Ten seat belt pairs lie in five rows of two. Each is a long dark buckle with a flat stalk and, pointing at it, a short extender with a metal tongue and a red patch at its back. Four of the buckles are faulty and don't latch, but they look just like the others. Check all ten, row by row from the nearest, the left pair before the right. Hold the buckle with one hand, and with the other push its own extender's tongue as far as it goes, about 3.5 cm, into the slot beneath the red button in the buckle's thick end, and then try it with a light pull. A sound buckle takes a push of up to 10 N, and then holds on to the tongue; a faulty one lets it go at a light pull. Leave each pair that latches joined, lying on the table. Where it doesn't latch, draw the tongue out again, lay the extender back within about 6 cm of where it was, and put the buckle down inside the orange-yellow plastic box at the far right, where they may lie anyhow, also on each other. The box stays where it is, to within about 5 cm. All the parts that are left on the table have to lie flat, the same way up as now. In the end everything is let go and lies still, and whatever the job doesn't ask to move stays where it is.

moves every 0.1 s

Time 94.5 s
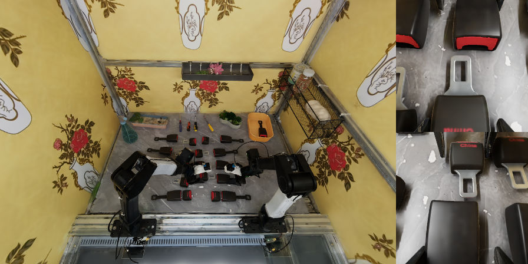C551 R539719344423563501500498600063 L508720344567574501502500400062

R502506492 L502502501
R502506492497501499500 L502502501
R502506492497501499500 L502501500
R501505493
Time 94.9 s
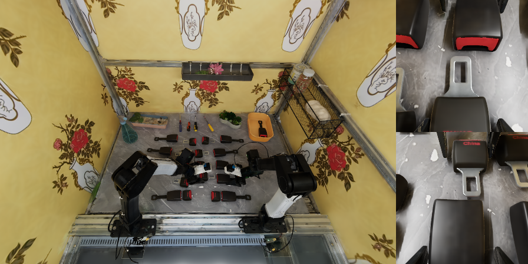C551 R540720343423563501500500600063 L508720344567574501502500400062

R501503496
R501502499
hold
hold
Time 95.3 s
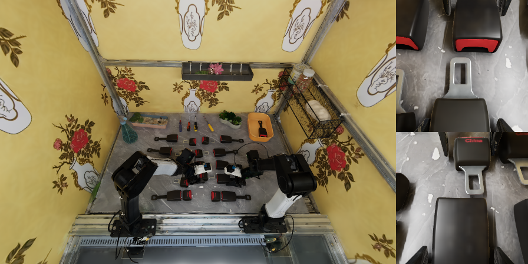C551 R540720342423564500501501600063 L508720344568574502502500400062

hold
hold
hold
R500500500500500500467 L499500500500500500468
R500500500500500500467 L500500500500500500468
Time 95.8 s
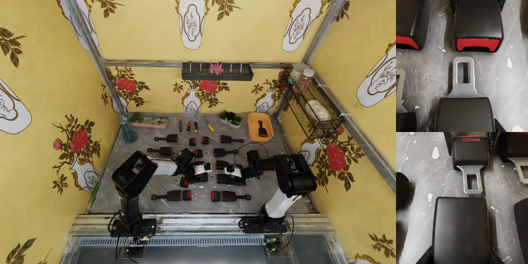C551 R540720342423564500501501600048 L508720345567574502503500400051

R500500500500500500482 L499500500500500500480
R500500500500500500483 L500500500500500500480
R500500500500500500483 L500500500500500500480
R500500500500500500483
R500498500 L499497498
R500497500 L499493497
R500496500 L499492494500501500490
R500495500 L499492491
R500495501 L499491489500502500490
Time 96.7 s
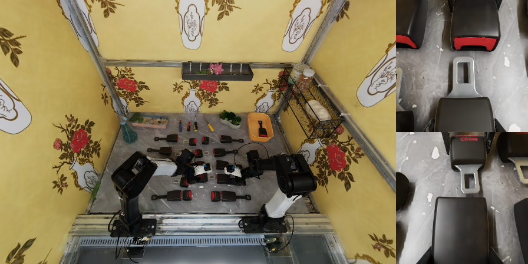C551 R540720342423564500501501600047 L508720343567574502502500400051

R500495501 L500494491
R500496501500499501490 L500497494
R500496501 L500497496
R500496501 L500497496
